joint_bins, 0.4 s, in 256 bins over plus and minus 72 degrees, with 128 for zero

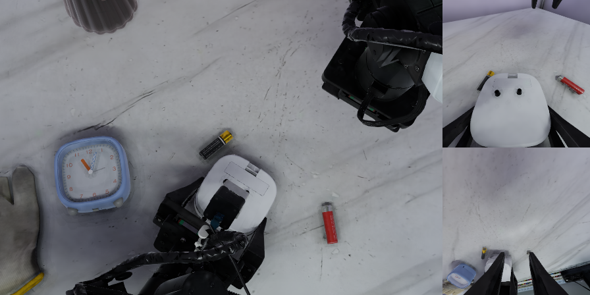R joints 23 111 96 -73 0 53, 341 -152 110, 1 1 -100, -50 -87 -1, 36. L joints -68 99 27 34 -32 -21, 216 -4 32, 73 -43 -53, -51 -86 -2, 91. Camera 154 0 753, 19 1 -98, 4 -100 0

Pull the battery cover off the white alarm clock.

146 128 120 136 128 151 94 127 142 123 156 124 132 211
